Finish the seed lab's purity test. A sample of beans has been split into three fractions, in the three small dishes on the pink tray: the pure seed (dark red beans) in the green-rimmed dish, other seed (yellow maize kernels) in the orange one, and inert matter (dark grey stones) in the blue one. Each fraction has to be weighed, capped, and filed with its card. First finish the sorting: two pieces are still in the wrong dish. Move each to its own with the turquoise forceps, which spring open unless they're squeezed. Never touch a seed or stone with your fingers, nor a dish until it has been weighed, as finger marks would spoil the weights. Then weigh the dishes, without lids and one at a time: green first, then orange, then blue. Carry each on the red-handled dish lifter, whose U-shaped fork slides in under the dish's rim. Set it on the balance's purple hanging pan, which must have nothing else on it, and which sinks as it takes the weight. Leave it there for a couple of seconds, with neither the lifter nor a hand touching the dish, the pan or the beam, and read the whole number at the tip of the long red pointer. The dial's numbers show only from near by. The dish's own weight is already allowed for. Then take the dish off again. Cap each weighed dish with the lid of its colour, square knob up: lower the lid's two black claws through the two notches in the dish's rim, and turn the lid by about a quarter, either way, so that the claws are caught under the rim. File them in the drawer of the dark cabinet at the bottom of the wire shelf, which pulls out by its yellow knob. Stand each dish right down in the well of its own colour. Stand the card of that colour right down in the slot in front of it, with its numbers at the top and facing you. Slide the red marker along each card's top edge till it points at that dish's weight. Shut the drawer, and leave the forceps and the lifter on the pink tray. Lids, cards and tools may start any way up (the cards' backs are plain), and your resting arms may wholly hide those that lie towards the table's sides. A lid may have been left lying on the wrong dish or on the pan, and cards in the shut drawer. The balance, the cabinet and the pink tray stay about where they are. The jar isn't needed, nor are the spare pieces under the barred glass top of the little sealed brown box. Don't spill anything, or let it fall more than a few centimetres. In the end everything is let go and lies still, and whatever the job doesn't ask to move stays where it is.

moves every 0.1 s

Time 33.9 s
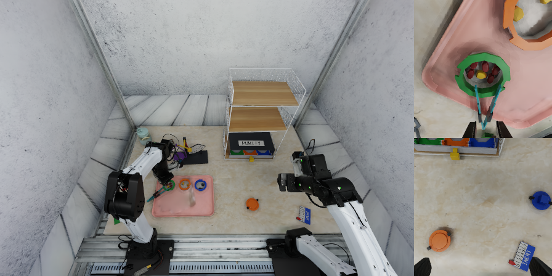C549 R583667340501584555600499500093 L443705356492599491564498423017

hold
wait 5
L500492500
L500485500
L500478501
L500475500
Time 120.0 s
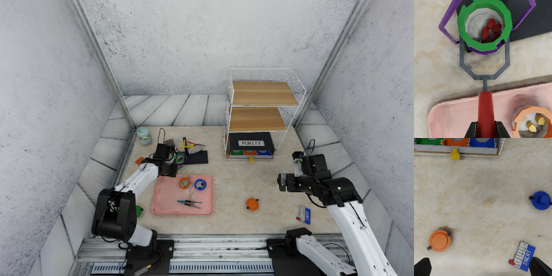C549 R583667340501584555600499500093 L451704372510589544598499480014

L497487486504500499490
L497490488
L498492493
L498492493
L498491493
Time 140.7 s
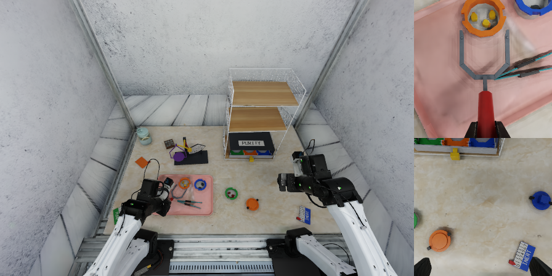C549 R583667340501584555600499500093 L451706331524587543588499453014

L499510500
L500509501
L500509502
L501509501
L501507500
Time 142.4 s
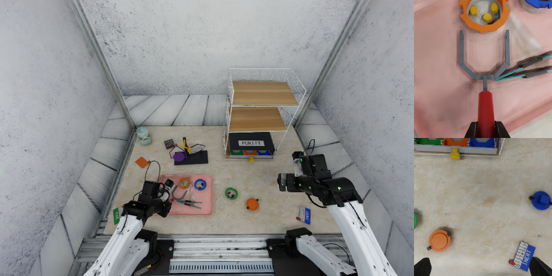C549 R583667340501584555600499500093 L451709332524587542588499453014

L504500506
L504500509
L505498512
L505496514
L505494515503498500490
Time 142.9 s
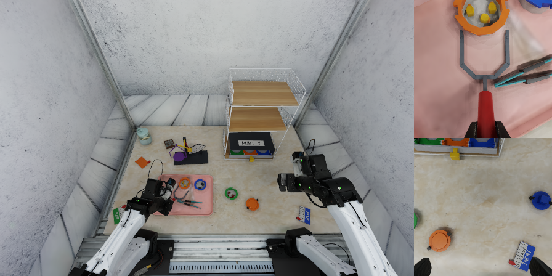C549 R583667340501584555600499500093 L453712334524588540587498451014

L505492517503498500490
L505492519503498500490
L506491521503498501490
L504491516503498501490
L504491515503498501490
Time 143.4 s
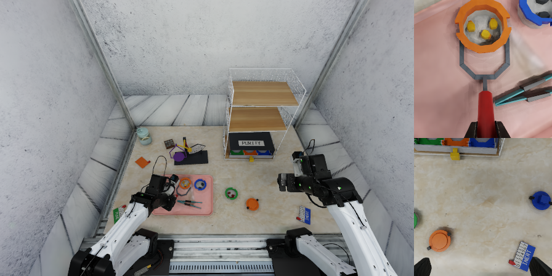C549 R583667340501584555600499500093 L455712339525588540587498451014

L503493513502497500490
L503493513501497501490
L502492511502497501490
L502493510
L502493510
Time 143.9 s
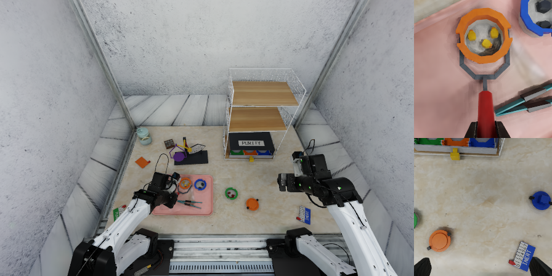C549 R583667340501584555600499500093 L457712342524588540587498451014

L503493512
L503493512
L502493510
L500493507
L499493506
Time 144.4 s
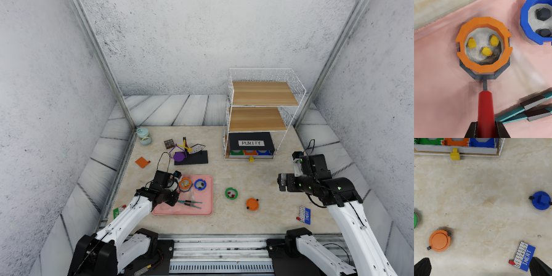C549 R583667340501584555600499500093 L458712344524588541587498451014

L499493505
L499493505
L499493505
L499494504
L500496503
L499498501
hold
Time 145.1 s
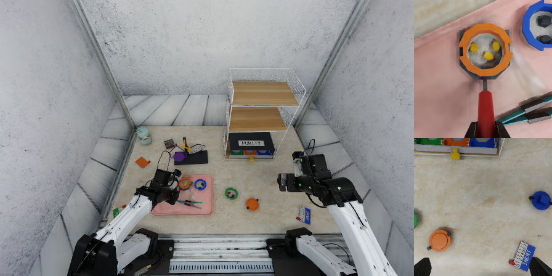C549 R583667340501584555600499500093 L458710345523588542588499453014

hold
hold
hold
L500496500
L500492500
L500488500
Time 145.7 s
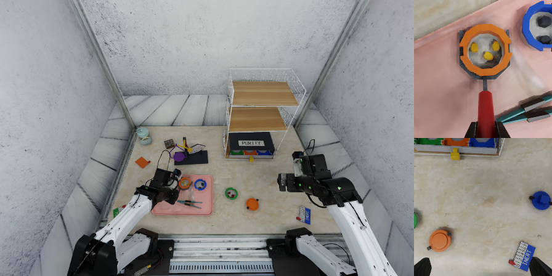C549 R583667340501584555600499500093 L458709345523588542588499453014

L500486500
L500485499
L500484498
L500482498
L500482498
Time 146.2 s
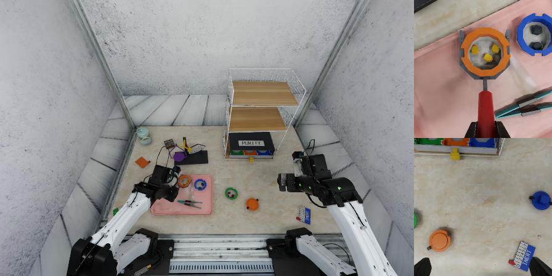C549 R583667340501584555600499500093 L458703345523588542588500453014

L500487498
L500494498
L500498497
L500499498
L501498499
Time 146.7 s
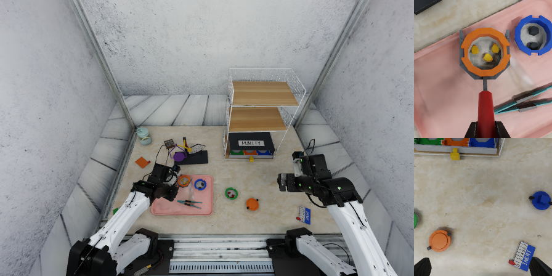C549 R583667340501584555600499500093 L458701345522588541588499453014

L501497500
L501498500
hold
hold
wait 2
L495486505500496500490
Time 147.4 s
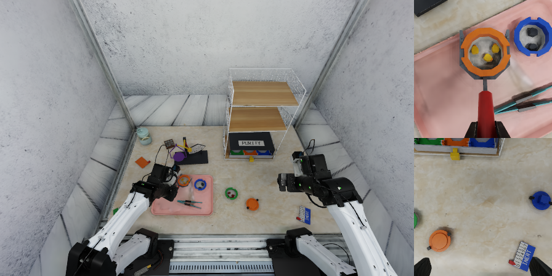C549 R583667340501584555600499500093 L458700345523588542588500453014

L489472509500491500490
L480464518500483499490
L472467523499477500490
L475485520496480501490
L484496515495485501490
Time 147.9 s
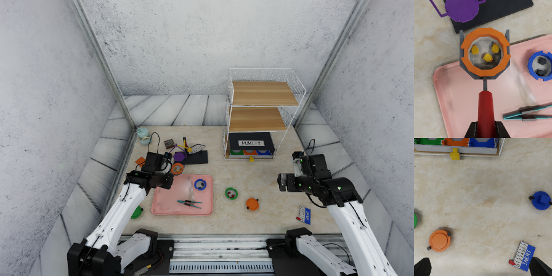C549 R583667340501584555600499500093 L452687353515586548596499471014

L491502511496491501490
L493501510497493501490
L494499510499494501490
L494498511499494501490
L494498511499495501490
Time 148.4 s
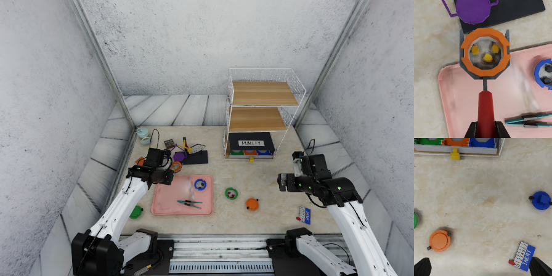C549 R583667340501584555600499500093 L451687356512588547597499477014

L495498512499495501490
L495499510500496500490
L495500506500496500490
L495501504
L496501504
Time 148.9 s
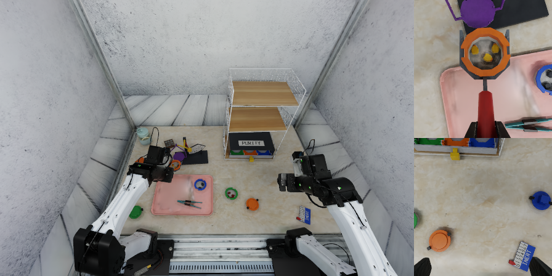C549 R583667340501584555600499500093 L451687358511588547598499480014

L496501504
L496501504
L497501504
L498500503
L499499502
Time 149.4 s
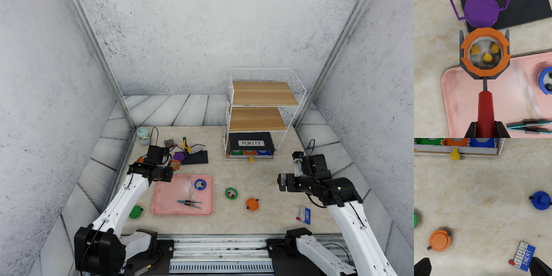C549 R583667340501584555600499500093 L450687359510588546598499481014

L500499502
hold
hold
hold
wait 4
L501500506
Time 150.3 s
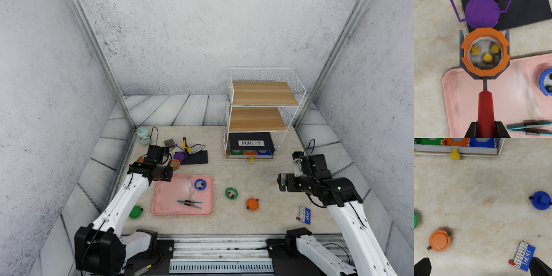C549 R583667340501584555600499500093 L450687359510588547598499482014

L502501513
L503501519
L503501521
L502499515
L502499513
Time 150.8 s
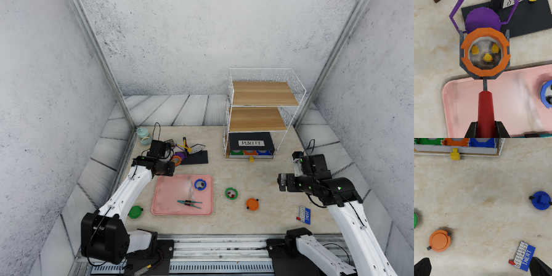C549 R583667340501584555600499500093 L451688366509588546598499482014

L502500511
L502502512
L502502509
L500502508
L499501508
